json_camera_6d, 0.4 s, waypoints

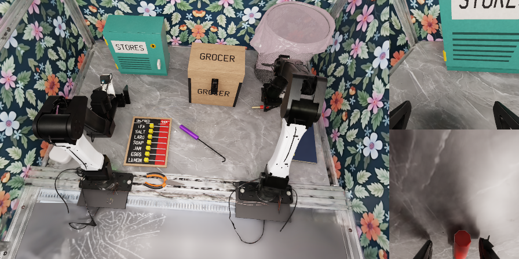R 321 -115 1025, -11 46 88, 3 89 -46, 50. L -343 -179 970, -4 -74 67, 100 -1 5, 94. Camera 878, 0 -46 -89
{"right": {"position": [0.321, -0.115, 1.025], "rotation": [0.993, 0.027, 0.112, 0.028, 0.888, -0.460], "gripper": 0.050}, "left": {"position": [-0.343, -0.179, 0.970], "rotation": [0.031, -0.668, -0.744, 0.999, -0.009, 0.050], "gripper": 0.094}}

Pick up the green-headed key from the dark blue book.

{"right": {"position": [0.322, -0.130, 0.987], "rotation": [0.992, 0.016, 0.128, 0.045, 0.888, -0.459], "gripper": 0.050}, "left": {"position": [-0.343, -0.180, 0.969], "rotation": [0.031, -0.667, -0.744, 0.999, -0.010, 0.050], "gripper": 0.094}}
